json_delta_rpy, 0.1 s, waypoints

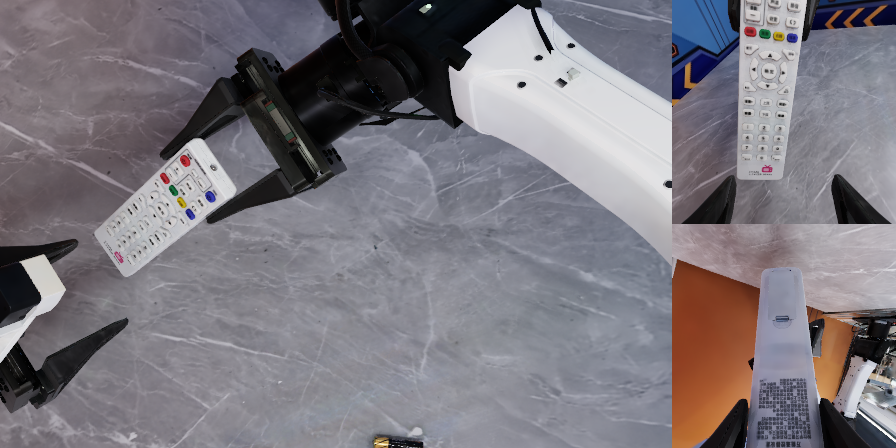R 395 18 198, -15 92 -36, -92 -26 -29, 48. L 366 132 127, 31 -88 -37, -95 -27 -15, 71. Camera 150 -3 768, 30 -10 -95, -32 -95 0

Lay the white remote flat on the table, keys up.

{"right": {"position": {"x": -2.6, "y": -0.9, "z": 1.8}, "rotation": {"roll": 2.1, "pitch": 4.1, "yaw": 0.6}, "grip": 0.04}, "left": {"position": {"x": 12.8, "y": -5.8, "z": 19.6}, "rotation": {"roll": -1.1, "pitch": -5.4, "yaw": -0.5}, "grip": 0.77}}
